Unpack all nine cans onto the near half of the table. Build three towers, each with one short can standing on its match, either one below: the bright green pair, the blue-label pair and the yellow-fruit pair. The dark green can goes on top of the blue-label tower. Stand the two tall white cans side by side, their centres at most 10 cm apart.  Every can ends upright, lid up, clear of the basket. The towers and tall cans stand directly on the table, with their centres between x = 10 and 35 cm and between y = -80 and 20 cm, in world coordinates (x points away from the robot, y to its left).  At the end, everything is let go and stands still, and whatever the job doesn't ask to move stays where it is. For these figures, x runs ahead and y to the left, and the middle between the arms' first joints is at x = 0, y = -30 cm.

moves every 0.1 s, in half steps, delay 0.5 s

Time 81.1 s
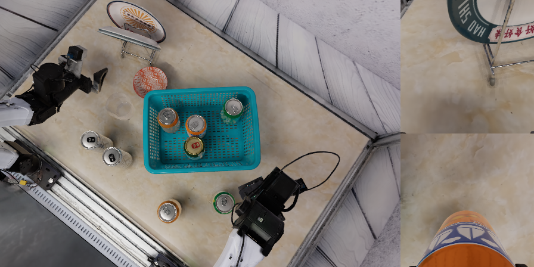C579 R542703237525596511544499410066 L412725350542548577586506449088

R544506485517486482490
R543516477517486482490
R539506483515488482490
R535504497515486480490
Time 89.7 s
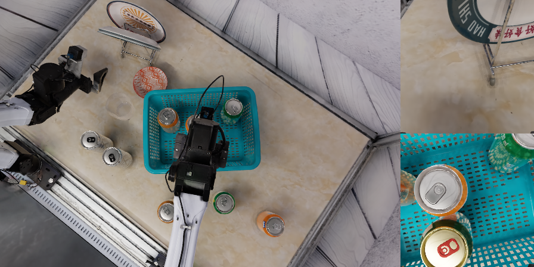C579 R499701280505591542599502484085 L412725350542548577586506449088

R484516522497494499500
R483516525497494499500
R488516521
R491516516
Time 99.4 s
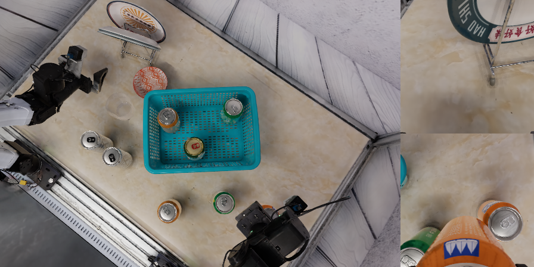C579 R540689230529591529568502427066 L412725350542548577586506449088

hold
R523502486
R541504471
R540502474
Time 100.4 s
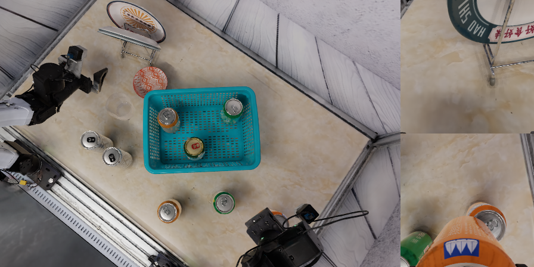C579 R547690225530591527565501424066 L412725350542548577586506449088

R510510499
R508516497
R504516499
R498522501
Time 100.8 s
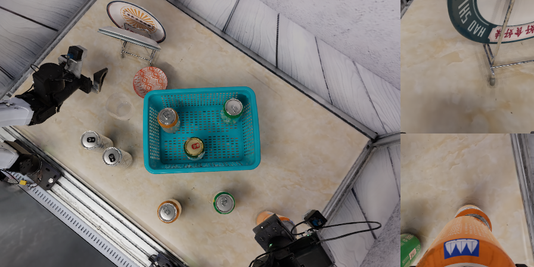C579 R551691222530591528566501425066 L412725350542548577586506449088

R494528502
R492532501
R492524501
R494516502
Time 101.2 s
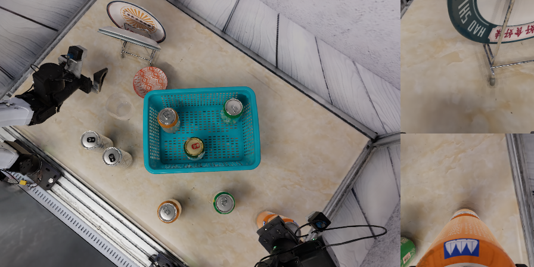C579 R554691221532590529567500426066 L412725350542548577586506449088

R494512502
R492512501
R492512501
R492512501
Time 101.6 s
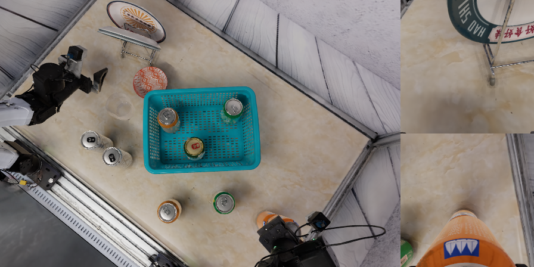C579 R554693221531591529567500426066 L412725350542548577586506449088

R492510501
R494508500
R496506499
hold
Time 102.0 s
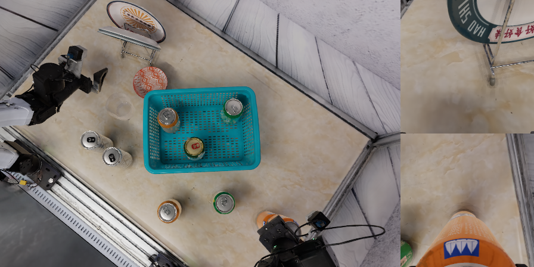C579 R554694221531590529568500426066 L412725350542548577586506449088

hold
hold
R500498500500500500520
R500498500500500500520
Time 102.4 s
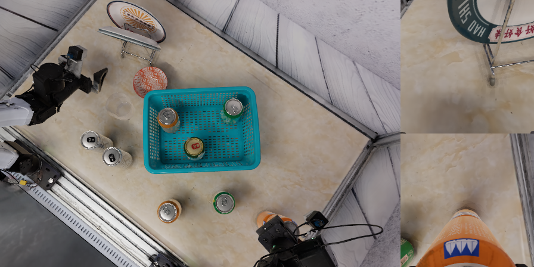C579 R553695221530591529568501427066 L412725350542548577586506449088

R499498498500500500515
R494502496
R492502494
R492502494
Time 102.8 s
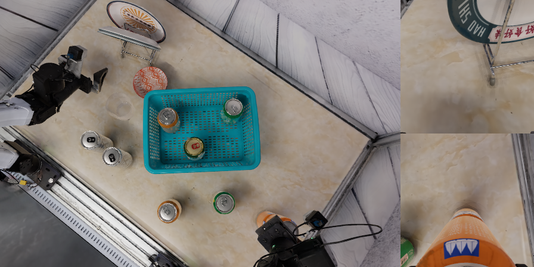C579 R553695221530591529568501427070 L412725350542548577586506449088

R492466494499496503500
R494430494498492501500
R489398499500484500500
R480396504499480503500
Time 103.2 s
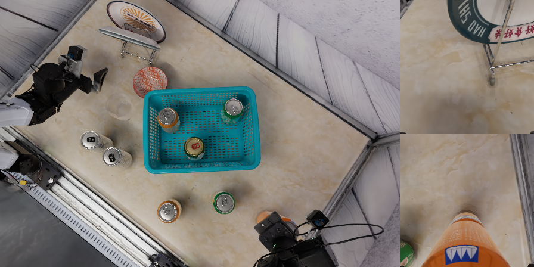C579 R554695222531590530568501427084 L412725350542548577586506449088

R453438518495472510500
R432472531492468513500
R416510545492466515500
R413524555496466512500
R417528555498468507500
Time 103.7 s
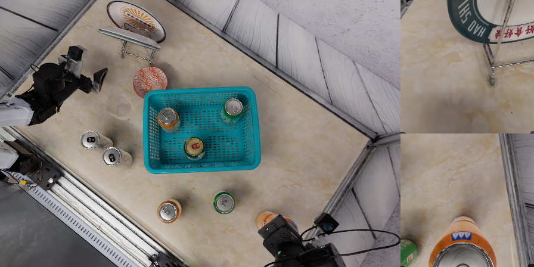C579 R555676223536587535572499431084 L412725350542548577586506449088

R420534552501470504500
R429534553504474501500
R436536555506474498500
R460526543506484498500
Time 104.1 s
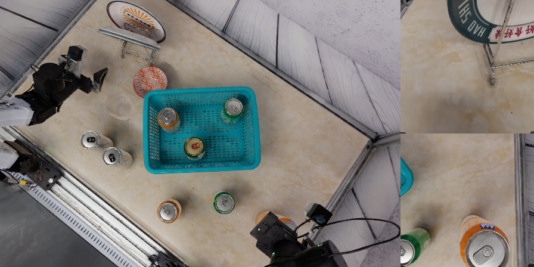C579 R545672229527588539582500443084 L412725350542548577586506449088

R462528544508486497500
R459534547508486499500
R443544555508480499500
R461530541506486500500
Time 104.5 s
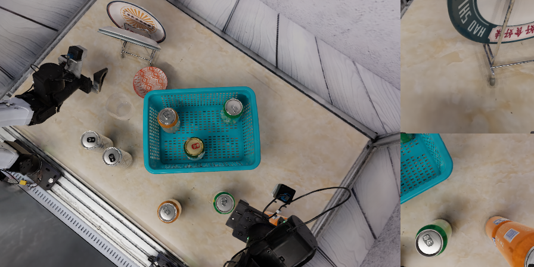C579 R532677236519589542591501459084 L412725350542548577586506449088

R463530542508488499500
R459532547510486499500
R443544555508480499500
R459532541506486500500
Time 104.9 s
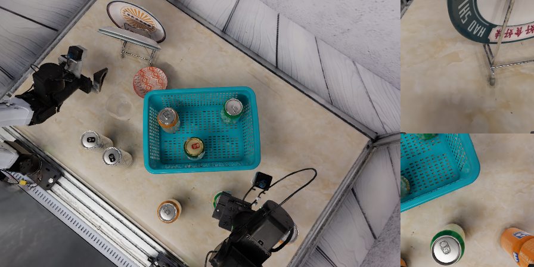C579 R524683242514588546595501469084 L412725350542548577586506449088

R462530544508488499500
R459534547510486499500
R443548555508482499500
R459536541506488500500
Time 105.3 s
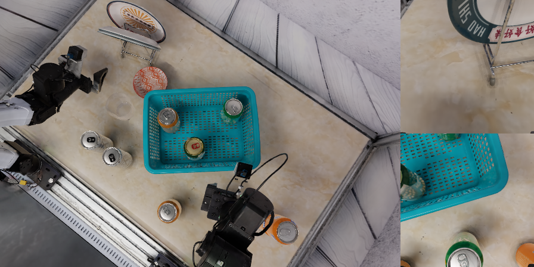C579 R516688248509587549598501480084 L412725350542548577586506449088

R463532542508490499500
R466534543506490500500
R460542543505488503500
R463542540503488503500
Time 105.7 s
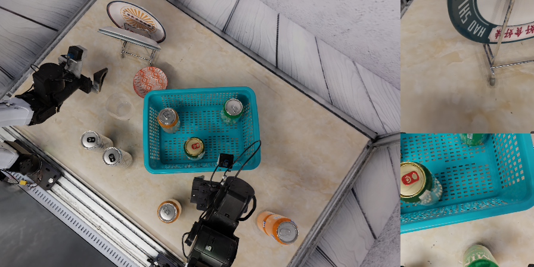C579 R508694254505586552599501490084 L412725350542548577586506449088

R473536532503492503500
R475532527501494502500
R477528525501494502500
R479530520
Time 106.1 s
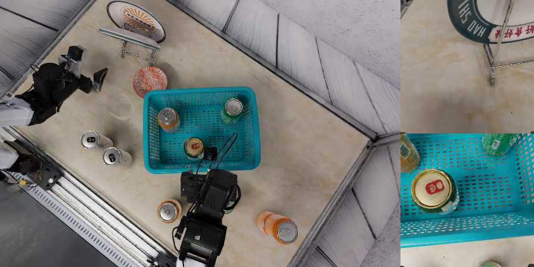C579 R502697259501583555600500498084 L412725350542548577586506449088

R482532516499496503500
R482532515
R482530515497496503500
R482532515497496503500
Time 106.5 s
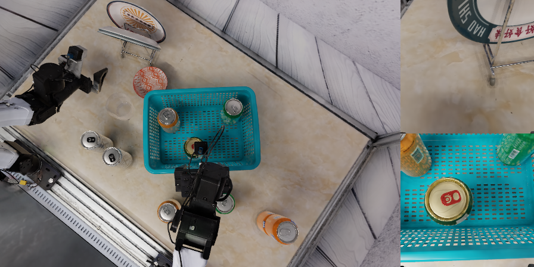C579 R498700263498582557600500503084 L412725350542548577586506449088

R485530511
R488526508
R489522506
R492522503
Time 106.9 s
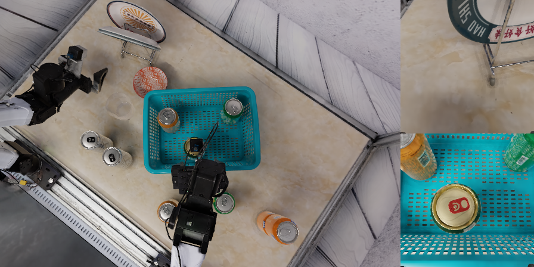C579 R496701265497582558600499506084 L412725350542548577586506449088

R492522503
R492522503
R492520503
R494512502
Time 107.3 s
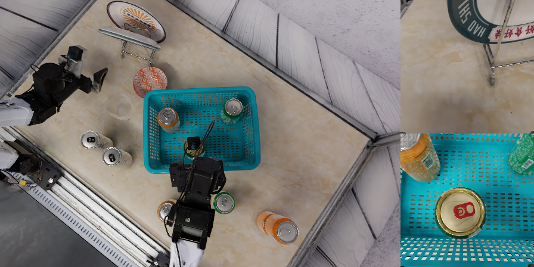C579 R496702266497582558600499507084 L412725350542548577586506449088

R498504501
hold
hold
hold
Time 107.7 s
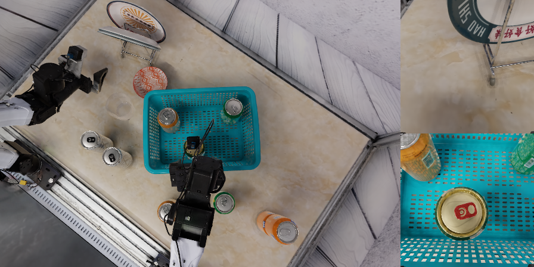C579 R495704266496583556600500507084 L412725350542548577586506449088

R499524515
R498550532
R496552533
R499552536
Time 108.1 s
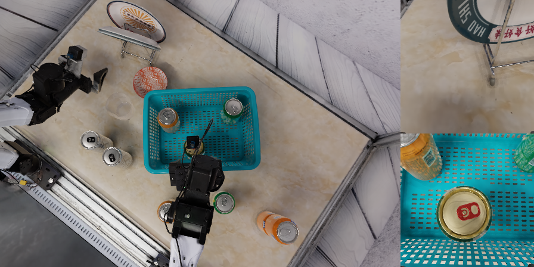C579 R495705266495583556600501507084 L412725350542548577586506449088

R502534537506500498500
R505528540508502497500
R503528535506502498500
R502520525
R503514520
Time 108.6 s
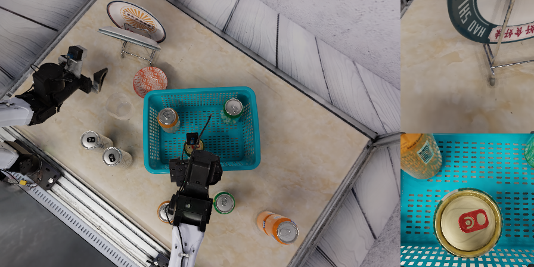C579 R493714269494584554600502508084 L412725350542548577586506449088

R504512518
R504514518
R505518515
R504518513
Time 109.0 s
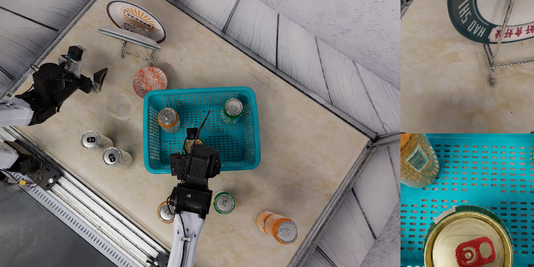C579 R493719274494583555600503508084 L412725350542548577586506449088

R504516513
R504514511
R504510507
R506506504
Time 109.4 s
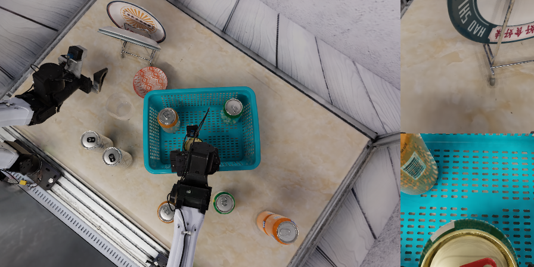C579 R493721277493582556600503508084 L412725350542548577586506449088

R505504503
R504504501
R504504501
R506504500
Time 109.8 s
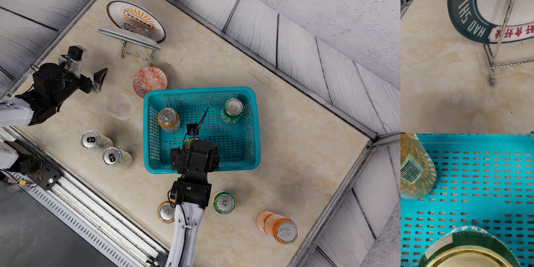C579 R493723278493582557600503508084 L412725350542548577586506449088

R506504500
R504502501
hold
hold
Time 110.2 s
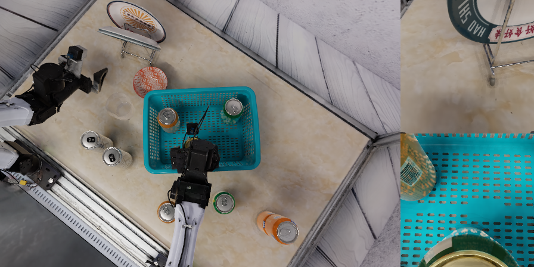C579 R493723278493582557600503508084 L412725350542548577586506449088

hold
hold
R500498500500498500466
R500498500500498500466
R500498500500498500482
